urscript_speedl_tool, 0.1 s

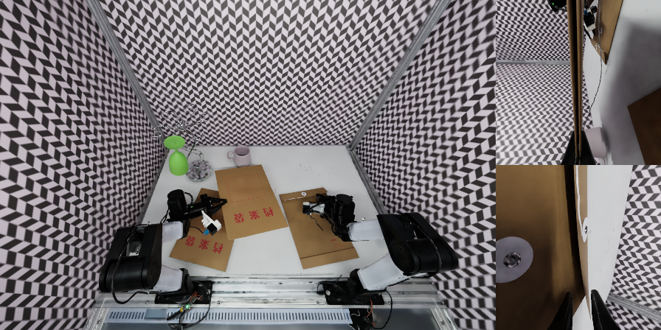R 336 768 411, -14 52 84, -8 -86 51, 18. L -105 667 339, 93 11 36, -9 99 -8, 2. Camera 798, -1 78 63, 100 1 0

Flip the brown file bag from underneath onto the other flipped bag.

speedl(in_tool([-0.002, -0.006, 0.038, 0.00, 0.00, 0.00]), a=5) # right
rq_move(208) # right
speedl(in_tool([0.000, 0.000, 0.000, 0.00, 0.00, 0.00]), a=5) # left
rq_move(255) # left
